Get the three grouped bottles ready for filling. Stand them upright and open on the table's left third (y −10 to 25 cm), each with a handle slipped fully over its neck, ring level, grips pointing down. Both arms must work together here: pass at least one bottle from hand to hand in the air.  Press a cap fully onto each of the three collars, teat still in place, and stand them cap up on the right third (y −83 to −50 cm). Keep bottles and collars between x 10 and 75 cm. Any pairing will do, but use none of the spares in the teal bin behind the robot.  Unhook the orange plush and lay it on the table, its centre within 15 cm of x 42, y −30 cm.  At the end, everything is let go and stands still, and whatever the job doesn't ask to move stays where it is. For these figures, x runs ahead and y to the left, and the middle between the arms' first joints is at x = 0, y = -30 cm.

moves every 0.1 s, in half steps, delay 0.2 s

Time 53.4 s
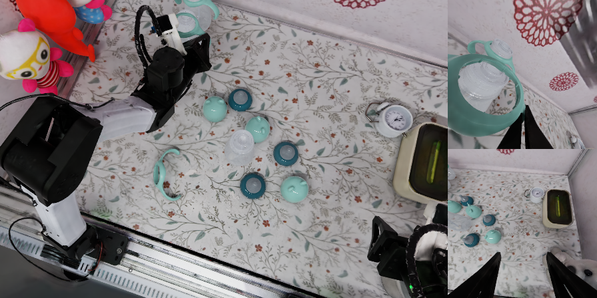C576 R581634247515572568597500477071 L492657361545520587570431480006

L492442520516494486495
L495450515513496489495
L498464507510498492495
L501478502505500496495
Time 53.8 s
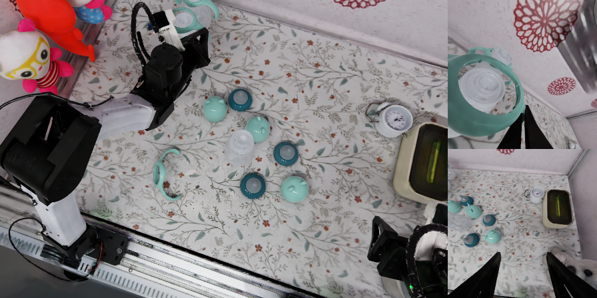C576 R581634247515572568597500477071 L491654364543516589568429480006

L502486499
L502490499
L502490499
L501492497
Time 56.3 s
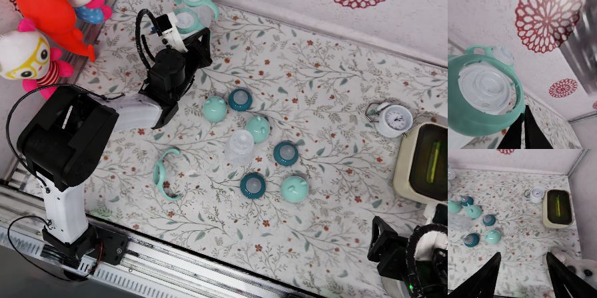C576 R581634247515572568597500477071 L492659367542511590567429478006

L494534502
L496532501
L496534501
L494536502
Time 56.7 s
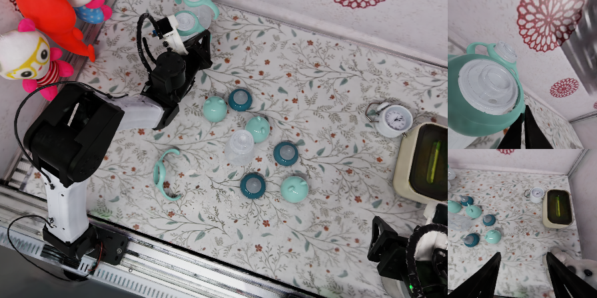C576 R581634247515572568597500477071 L492661367542510590566429477006

L494536502
L496534499
L497520499
L499506498
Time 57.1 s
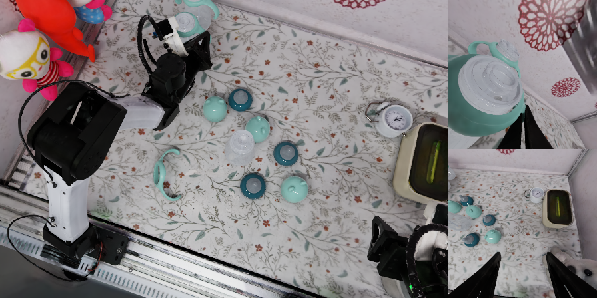C576 R581634247515572568597500477071 L492664367542511590567429477006

L499504498
L499506498
L499506498
L499506498
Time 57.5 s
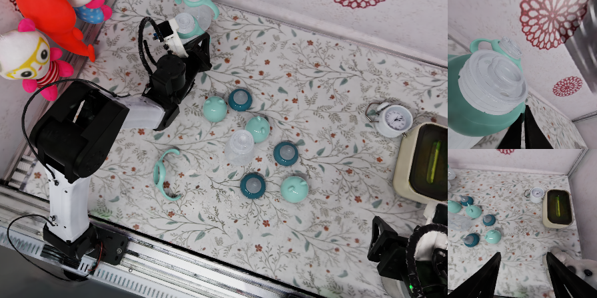C576 R581634247515572568597500477071 L492665367542511590567430477006

L499504498
L499504498
L499504498
L499504498
hold
L499504498
L508502497498500501514
L515502495498500501511
L515502495498500501508
L512502498
L510502499498500501512
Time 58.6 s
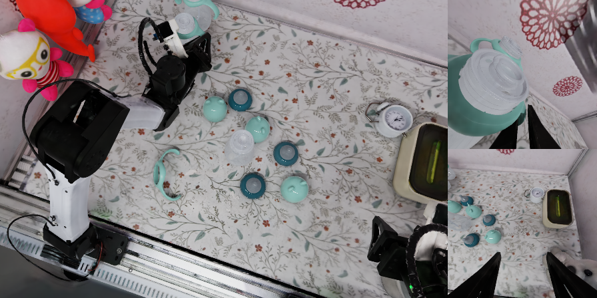C576 R581634247515572568597500477071 L492665367542511590567430477016

L508502499498500501512
L508502499498500501507
L508502499
L506502500
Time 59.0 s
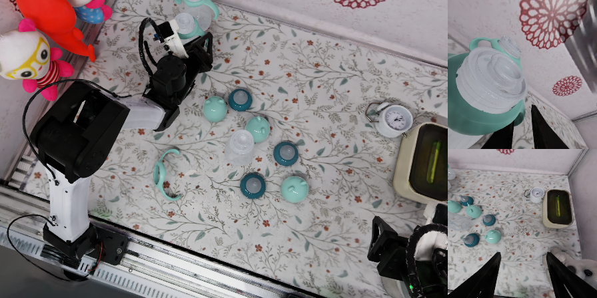C576 R581634247515572568597500477071 L492665367543511590567430476027

L504500501
L497496491
L489494481498498501500
L484492467496500501500
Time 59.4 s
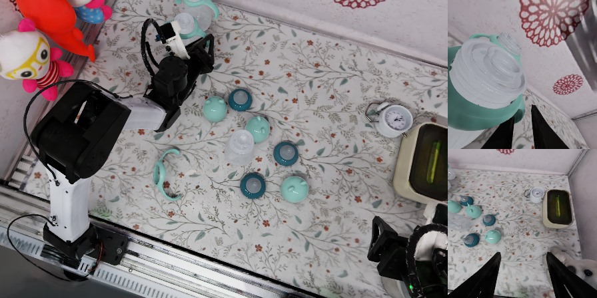C576 R581634247515572568597500477071 L493666366543512590568430477027

L479486459
L477464453500502500500
L476446451
L478438431503506501500
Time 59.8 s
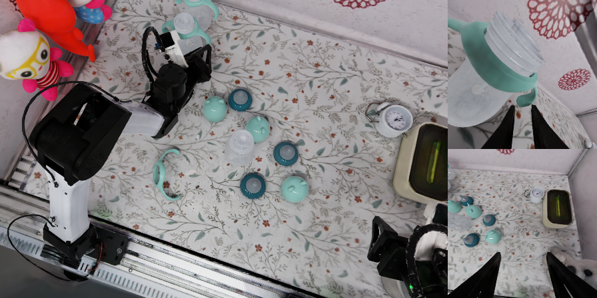C576 R581634247515572568597500477071 L490671361542519589571432481027

L478440412501510508500
L494436398499518522500
L510434395501526534500
L522440395502534542540
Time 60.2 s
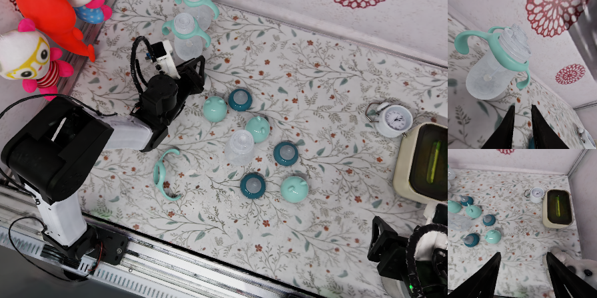C576 R581634247515572568597500477071 L487667350544523587572434481027

L522456393500536549540
L519472392499540551529
L519482390498542554508
L515486387500544553500
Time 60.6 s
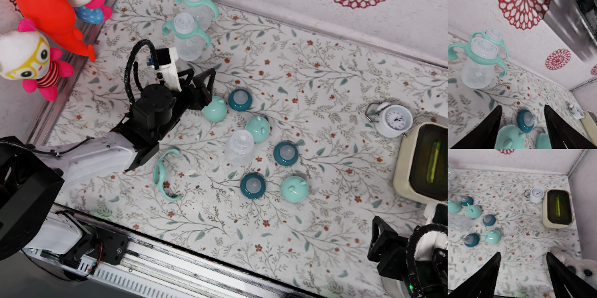C576 R581634247515572568597500477071 L491655335552528581579447468067

L515488385500546553500
L515484387501548551500
L516478388503550550500
L517468392506552547500
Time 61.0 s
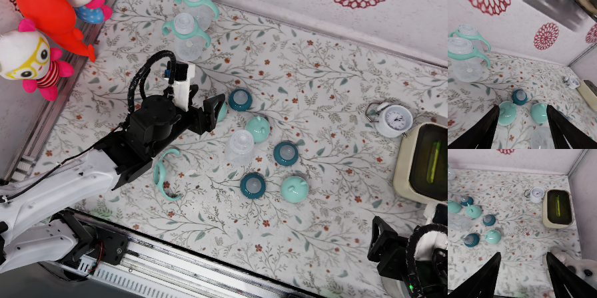C576 R581634247515572568597500477071 L495650318560541569580467450073

L517462392509552544500
L512466401508550540500
L508472408506546536500
L503476423505540532500
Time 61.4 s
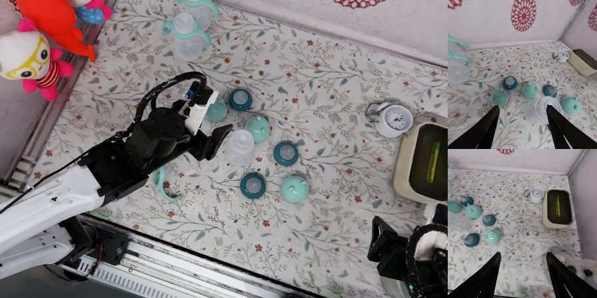C576 R581634247515572568597500477071 L500645302566553554570485430073

L500478432505536526500
L497478448504528518500
L495478461502520512500
L495478474502512506500
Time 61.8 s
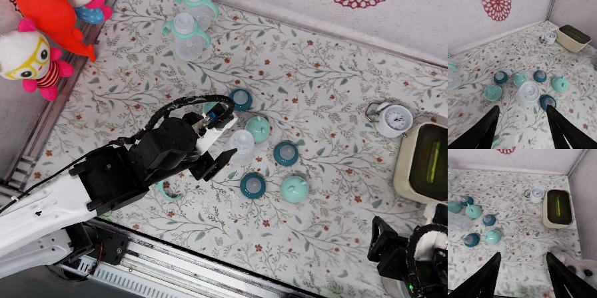C576 R581634247515572568597500477071 L503643291566563542556497417073

L497476484502508499500
L497476491503506497500
L498476494502504495500
L498474494502504493500
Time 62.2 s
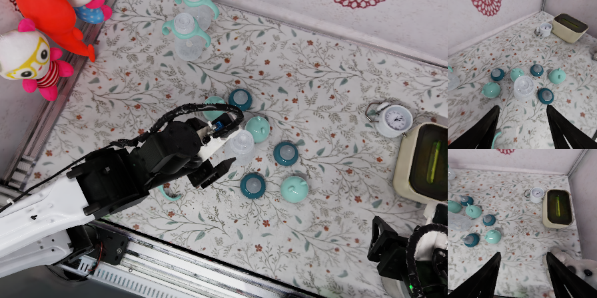C576 R581634247515572568597500477071 L502643288564567538551500414073

L501472496502502493500
L501472496502502493500
L501478497502502495500
L500490500
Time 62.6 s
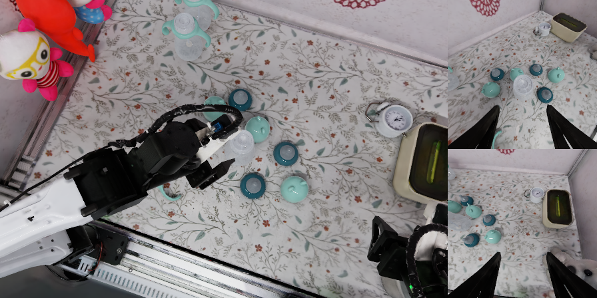C576 R581634247515572568597500477071 L502642287565566538550500413073

hold
hold
hold
hold
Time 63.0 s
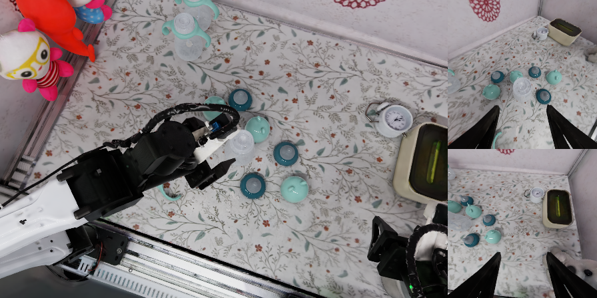C576 R581634247515572568597500477071 L502639287567564538549500413073

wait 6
L511520507498500505500
L522536514494500508500
L541562526491500516500
L554574534488500519500
L556570533489500517500
L551562531492500513500
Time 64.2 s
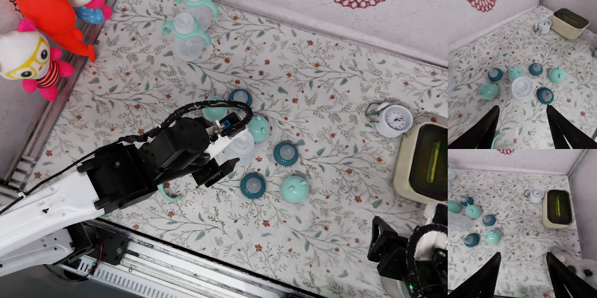C576 R581634247515572568597500477071 L506647289562570535549500413073

L538542523494500508500
L530528519
L519512512
L511504507
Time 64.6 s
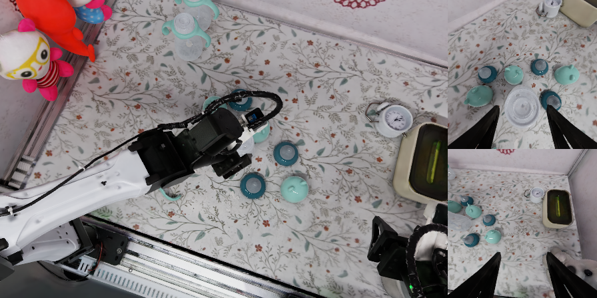C576 R581634247515572568597500477071 L513657293555578531549500413073

L510498505
L510498505
L508498506
L508498506
L508500506500500500460
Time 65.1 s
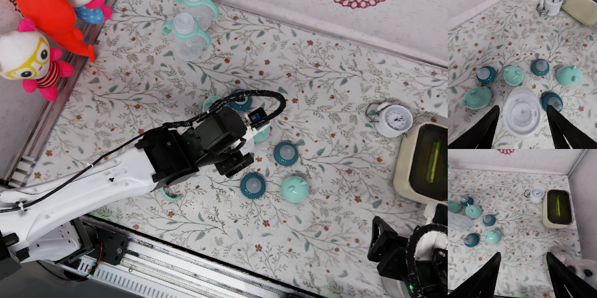C576 R581634247515572568597500477071 L514658293554578530549500413073

L506500504500500500460
L503502501500500500460
L497502499500500500460
L497502499500500500460
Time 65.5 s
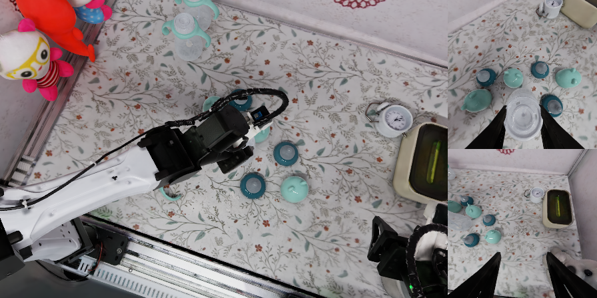C576 R581634247515572568597500477071 L515658294555578531549500413047

L497502499500500500460
L496482499
L496464499
L464434506500490500490
L435406514500482500490
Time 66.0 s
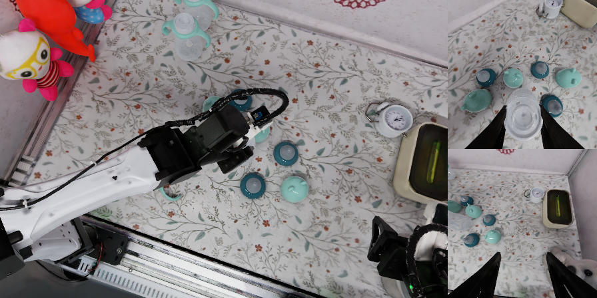C576 R581634247515572568597500477071 L515658294555578531549500413047

L390396532500472500490
L362396546500464500490
L349424570497460503490
L348452581496458506490
